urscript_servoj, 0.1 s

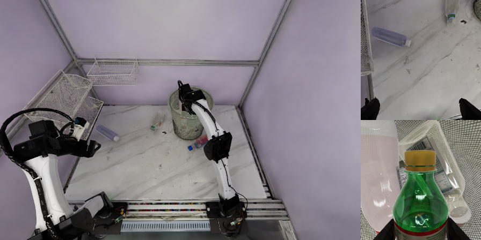R joints 23 132 145 -80 17 22, 487 -137 204, 44 -12 -89, -6 -99 10, 57. L joints 28 62 85 -84 24 36, 215 344 294, 57 -14 -81, -24 -97 0, 92. Camera -122 -56 880, 63 -2 -77, -1 -100 2
servoj([0.3936, 2.3079, 2.5391, -1.3945, 0.2904, 0.3778]) # right
rq_move(97) # right
servoj([0.4973, 1.0781, 1.4800, -1.4667, 0.4172, 0.6256]) # left
rq_move(1) # left

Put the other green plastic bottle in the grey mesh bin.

servoj([0.3849, 2.2789, 2.5321, -1.3647, 0.2737, 0.3838]) # right
rq_move(40) # right
rq_move(0) # left
